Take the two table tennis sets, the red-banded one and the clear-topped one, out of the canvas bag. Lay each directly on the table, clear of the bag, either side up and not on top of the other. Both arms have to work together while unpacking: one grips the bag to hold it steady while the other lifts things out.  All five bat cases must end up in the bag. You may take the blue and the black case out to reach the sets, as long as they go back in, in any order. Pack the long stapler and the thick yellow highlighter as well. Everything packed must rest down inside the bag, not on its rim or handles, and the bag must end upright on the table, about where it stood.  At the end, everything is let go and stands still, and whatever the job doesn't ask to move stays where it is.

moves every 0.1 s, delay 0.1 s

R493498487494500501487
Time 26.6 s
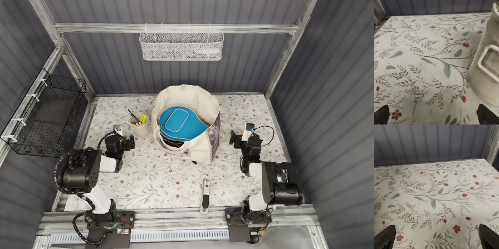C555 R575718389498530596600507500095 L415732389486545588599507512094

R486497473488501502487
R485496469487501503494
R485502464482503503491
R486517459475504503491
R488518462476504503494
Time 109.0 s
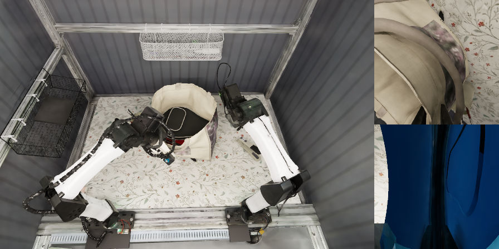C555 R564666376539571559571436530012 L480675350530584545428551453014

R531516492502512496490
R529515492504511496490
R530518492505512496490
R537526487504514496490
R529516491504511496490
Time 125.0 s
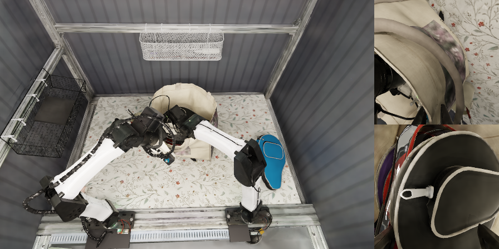C555 R494705382482584551510450586092 L480675350530584545428551453014

R518450522515506504500
R519449526515507503500
R521446529515508503500
R523443532515509503500
R523449530515509503500
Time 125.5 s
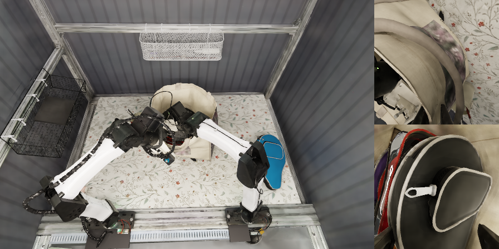C555 R495698383480582554510447584093 L480675350530584545428551453014

R521458527514509502500
R519468520512508501500
R514471515510507501500
R511472513510506501500
R511472512509506501500
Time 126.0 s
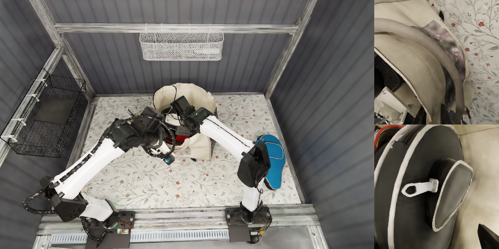C555 R498693388481578559514442581093 L480675350530584545428551453014

R510475510508505502500
R507481507506503502500
R504489503504502501500
R501497501
R499502499
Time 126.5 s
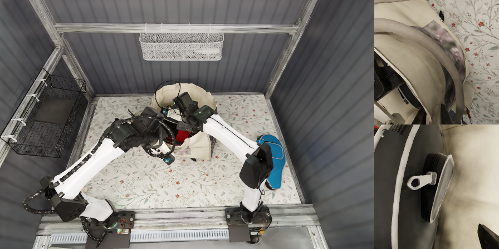C555 R501686392483573566519436575093 L480675350530584545428551453014

R498503499
R498503498
R498503498
R498503498
R498503498
R498503498
R498503498
R498503499
R502500499499501502492
R505498499500503504492
R507496499501504506485
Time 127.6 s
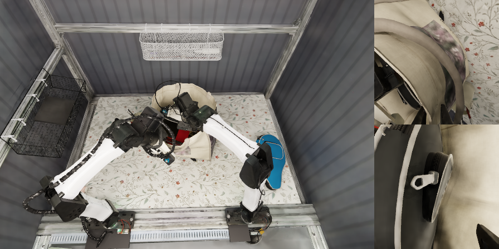C555 R501686392483572567519436574088 L480675350530584545428551453014

R510493499502505507489
R512494500502505509476
R512495502502505509481
R510499501502504508476
R509500502502504507485
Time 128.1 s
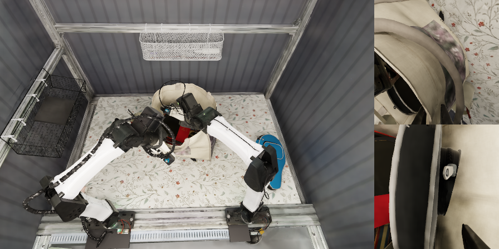C555 R503684391480570568525436573054 L480675350530584545428551453014

R507500502502504505484
R507500503502504504491
R506501502501504503487
R505502501501504503491
R505502500501504502488
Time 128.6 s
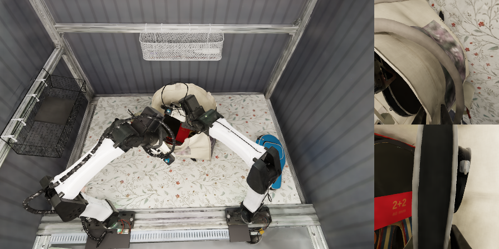C555 R503685390478569568528437573029 L480675350530584545428551453014

R504503500502503502492
R504503499502503502477
R504502500502504502480
R505501501502504501488
R505501501501504501488
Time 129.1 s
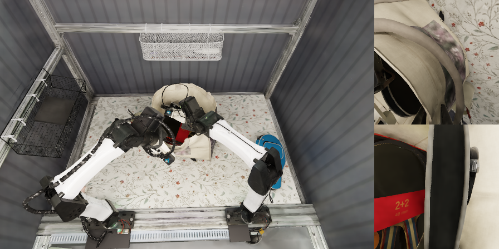C555 R503686389477569569529438573012 L480675350530584545428551453014

R505501501501503501488
R505501501501503500490
R505501501501503500490
R505501501501503500490
R504500502501503500490
R504500502501503500490
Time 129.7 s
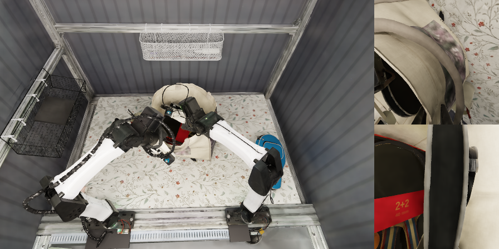C555 R503686389477569569530438572012 L480675350530584545428551453014

R504500502
R504500502
R504500502
R504500502
R503500502
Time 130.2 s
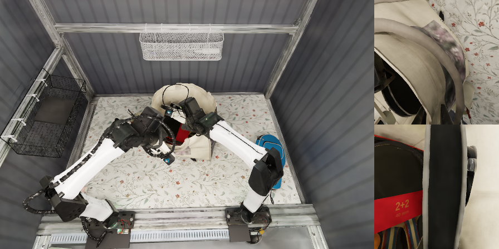C555 R503686389477568569531438572012 L480675350530584545428551453014

R503500501
R503500501
R503500501
R503500501
R503500501
R503500501
R503500501
R503500501
R502500501
R502500501
R502500501
R502500501
R502500501
R497491498500502502490
R492482495500503506490
R488473492501505509490
R483464490501505512490
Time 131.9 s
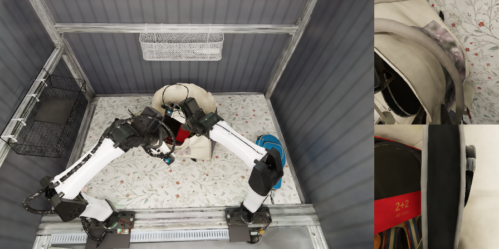C555 R504685388479568570534438571012 L480675350530584545428551453014

R480456489504504513490
R479451490506502515490
R479444491509498512490
R478436492512495510490
R478426493514490507490
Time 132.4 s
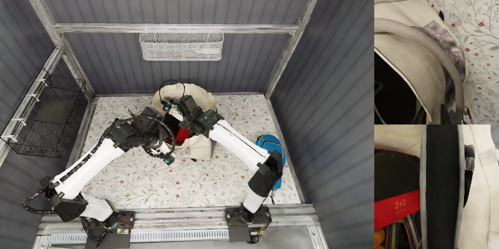C555 R503675385482565574539436566011 L480675350530584545428551453014

R478419495516487504490
R480417496513481502490
R481420495510476499490
R491449494503480496490
R499484492494485493490
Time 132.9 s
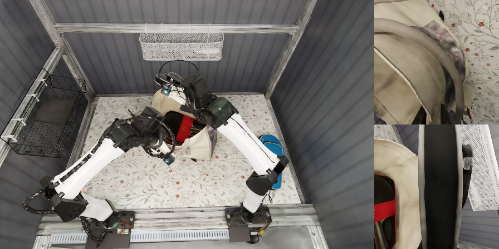C555 R504639386475545586536422552011 L480675350530584545428551453014

R503514491488493493490
R506523493487500495490
R512525493488506497490
R518519495490511500490
R507514496492506504490
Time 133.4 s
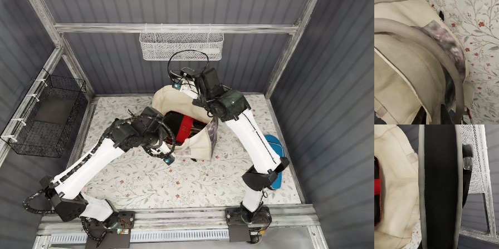C555 R518636387491550586531420551011 L480675350530584545428551453014

R508513496493507505490
R510516497492509506490
R504515496492506506490
R509517495492507507490
R511522496491509507490
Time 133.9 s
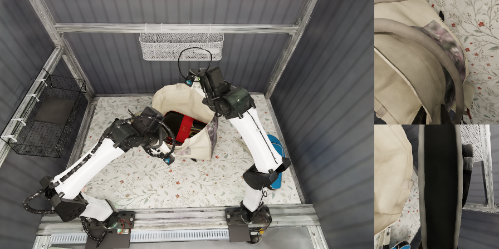C555 R532637387511552585539419544011 L480675350530584545428551453014

R505524496491506507490
R508526494490508507490
R511529492490509508490
R507525492491507509490
R510528490491508509490
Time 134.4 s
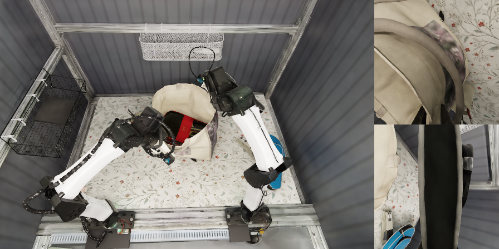C555 R545642387529555578547421539011 L480675350530584545428551453014

R512528487492509510490
R510527487493508510490
R512528486495508510490
R512530485497508511490
R512531486498508511490
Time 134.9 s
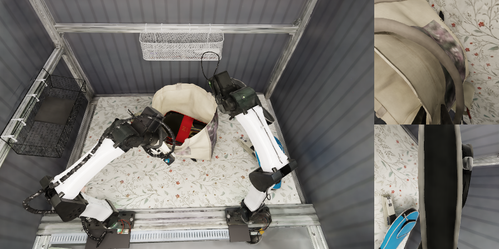C555 R558650383544559568553422533011 L480675350530584545428551453014

R511530488501508512490
R510531490502508513490
R511534490503508512490
R500524496503504512490
R499524496504503512490
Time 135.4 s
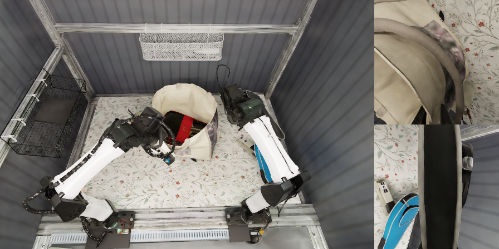C555 R572660376555559559558422523011 L480675350530584545428551453014

R501527496505503512490
R509536491504505511490
R501526495503503511490
R499524497505502511490
R501527497506503511490
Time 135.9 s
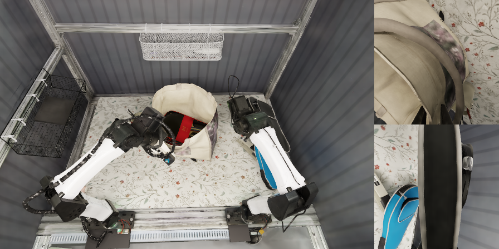C555 R581668371561557555561422513011 L480675350530584545428551453014

R508537491505504510490
R501527496504502510490
R499525498506501511490
R501528499507502511490
R508537493507504510490
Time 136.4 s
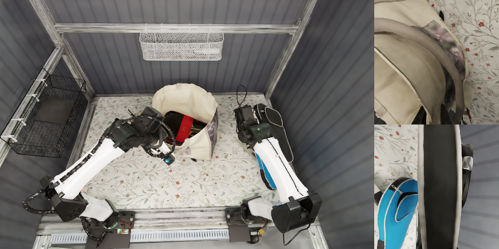C555 R590677365567554551562421502011 L480675350530584545428551453014

R501527498505501510490
R500525500507500510490
R502527500508500510490
R508536494508502509490
R500527500506499509490
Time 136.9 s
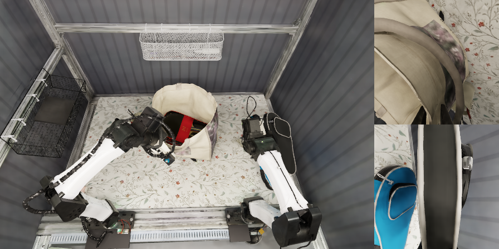C555 R599687358573551546562422490011 L480675350530584545428551453014

R499526504507498508490
R502527504508499508490
R508535498507500508490
R507539499507500506490
R503540504507498505490
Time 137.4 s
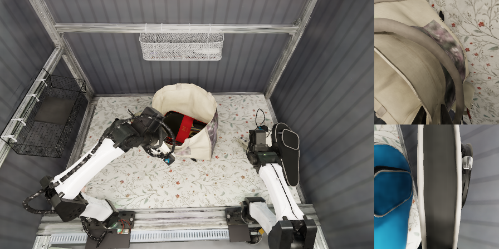C555 R608697350578548539559422478011 L480675350530584545428551453014

R495530512506495505490
R489528517505493503490
R484526521505492501490
R484526520503492502490
R482526521500491502490
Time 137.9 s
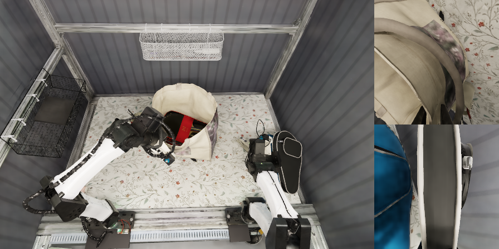C555 R612709347583543536553420474011 L480675350530584545428551453014

R482521521502492502490
R481522520501492502490
R481523518500492502490
R482520517501492503490
R483519516501493504490
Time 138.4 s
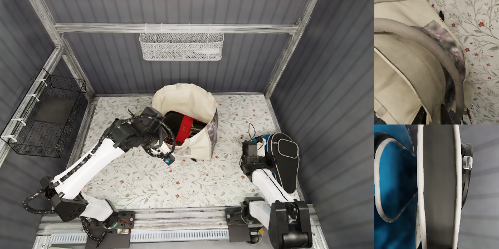C555 R610715349586538535547415477011 L480675350530584545428551453014

R484517515502493505490
R484517515501493505490
R483519514501493505490
R483520514500492504490
R484519513500492505490
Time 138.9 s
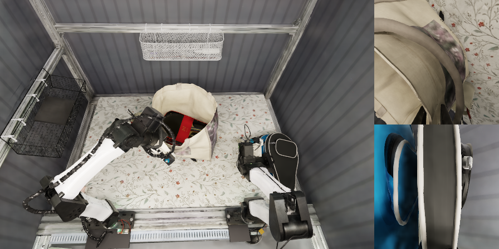C555 R608717350587534535543412478011 L480675350530584545428551453014

R485516512500493506490
R486513513501493507490
R486513513500492508490
R486513513500492508490
R486514513500492508490
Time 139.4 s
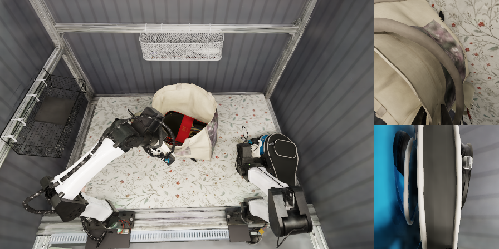C555 R608718350588532535541411478011 L480675350530584545428551453014

R487513512500493508490
R490512510500494508490
R492509508500495507490
R494506506500496506490
R496504505500497504490
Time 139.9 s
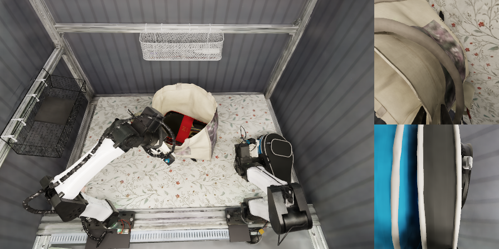C555 R605721352585536539546413480011 L480675350530584545428551453014

R498501503
R499499502
hold
R500497500
R501498500
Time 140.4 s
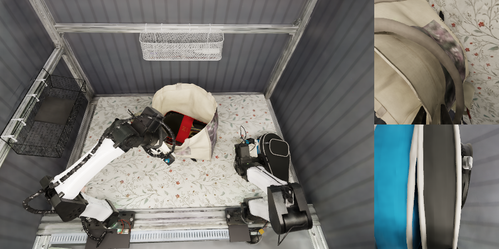C555 R604722353583539541549415481011 L480675350530584545428551453014

hold
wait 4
R501498499500500499514
R502496499500500499508
R503495498500501499512
R503496498
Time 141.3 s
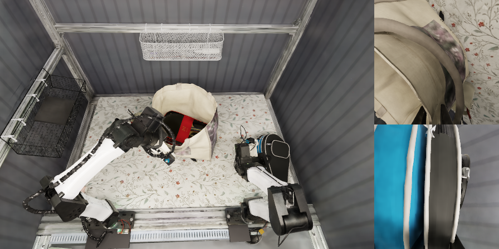C555 R604721353583538541549415481021 L480675350530584545428551453014

R501496497499500500509
R500495496499500500506
R495494494
R489494492
R483494488
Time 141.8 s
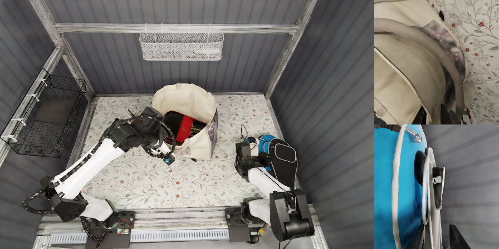C555 R604718353582538542549415480029 L480675350530584545428551453014

R481494484498502499500
R481493479498504499506
R482493475497505498506
R491497476496505498500
R493481475497505497535
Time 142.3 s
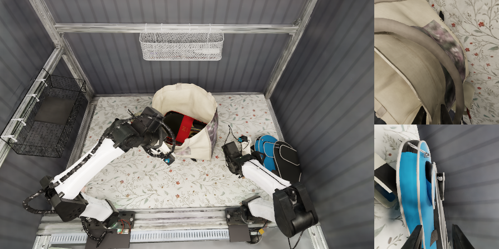C555 R593714352580539545552417480035 L480675350530584545428551453014

R493465475497505496535
R494468481497504496518
R502482482496504495500
R511498481493504494500
R509501486493503494500
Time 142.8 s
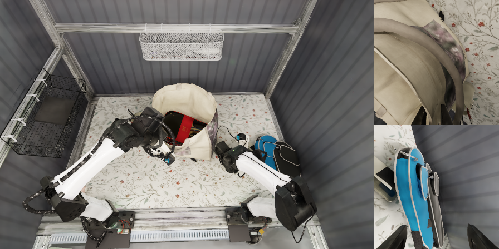C555 R588704348580539544553418477069 L480675350530584545428551453014

R508502490494502495500
R506502492495501495500
R505502494496501496500
R504502495497500496500
R503502496497500497500
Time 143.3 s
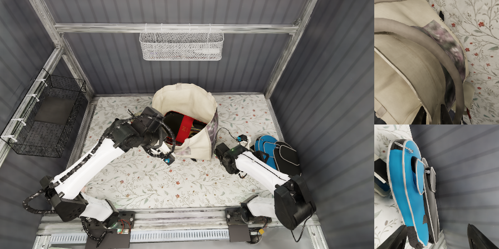C555 R589704346582538542550416479069 L480675350530584545428551453014

R502501498
hold
hold
hold
R489483509499494503510
R478465518498487506510
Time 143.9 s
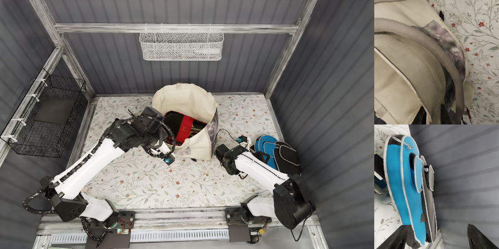C555 R590704345583537541548414481072 L480675350530584545428551453014

R468448525498482510514
R463443527497480512509
R462447525493478511510
R462452524490477510506
R460453525490476510500
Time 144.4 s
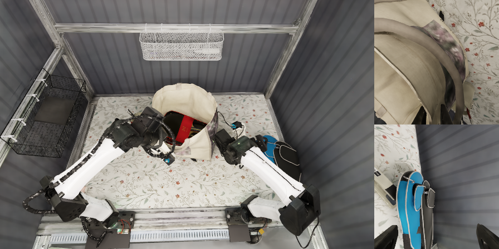C555 R579684355570544557559420490091 L480675350530584545428551453014

R457453527490475510500
R453456529490474510500
R451458529490473511500
R448459529491472512500
R446460529492471513500
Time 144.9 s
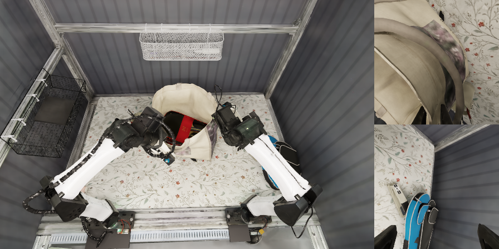C555 R565664366549556568566426513093 L480675350530584545428551453014

R447469527492474512500
R449477525492476512500
R453484521492478511500
R453492520491479511500
R452496520491480512500
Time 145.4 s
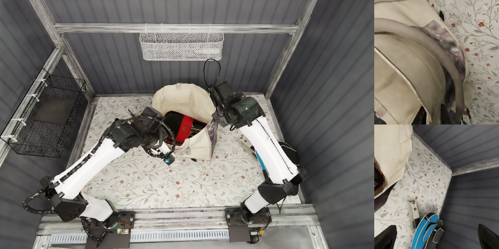C555 R548652376524566571567436536093 L480675350530584545428551453014

R453500519491482512500
R454510517491484511500
R455518515490485510500
R457520512491486510500
R457522511492487510500
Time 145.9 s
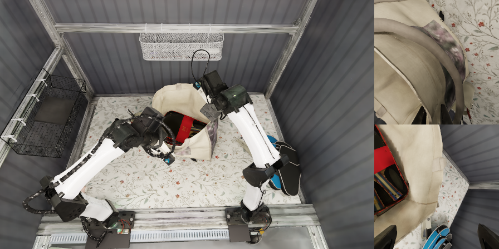C555 R534657383510576564565447554093 L480675350530584545428551453014

R458525509492487510500
R458526509492488510500
R456531508492488509500
R454535508492488508500
R455536506493488507500
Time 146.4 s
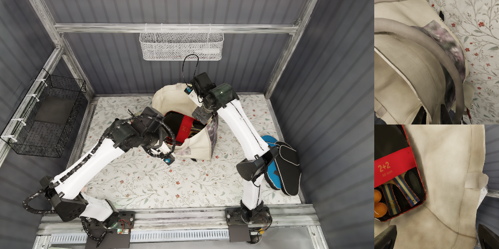C555 R525670385503585552561457566093 L480675350530584545428551453014

R455534505493489507500
R455533504493489507500
R459528503495490507500
R459530500494490506500
R459530498493490506500
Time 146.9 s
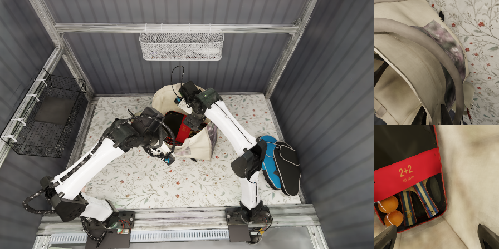C555 R515685385501591541555465576093 L480675350530584545428551453014

R464521500496491507500
R464524498495491506500
R463525496494491505500
R467518498496492505500
R467520497495492505500
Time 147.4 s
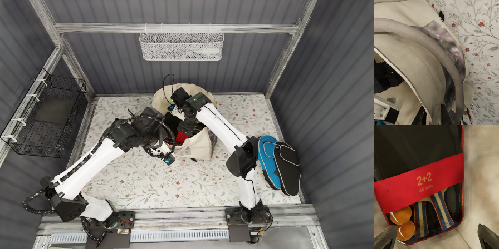C555 R508696383502594534549470582093 L480675350530584545428551453014

R468516497496492505500
R468514498496492506500
R471509499497493506500
R473507499498494507500
R475504499498494507500
